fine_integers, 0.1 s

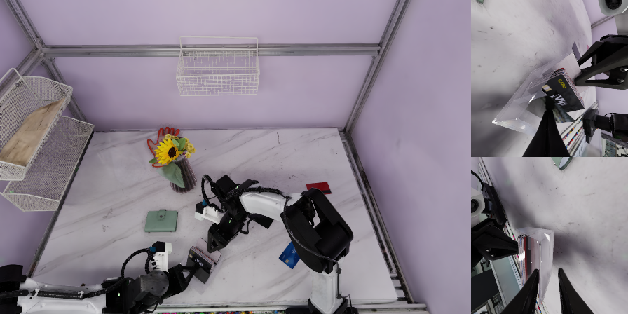R 201 0 60, -35 52 -78, 66 -46 -59, 25. L 132 64 44, 54 -61 -58, 3 -67 74, 0. Camera -115 -65 882, 63 -1 -78, -2 -100 0
20096,12,6007,-22331,-10691,1229,2530,13238,6420,4397,22430,3310,6459,0

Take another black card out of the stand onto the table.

20619,-404,6542,-22569,-10731,1187,2475,13048,6850,3591,22819,3321,6318,0
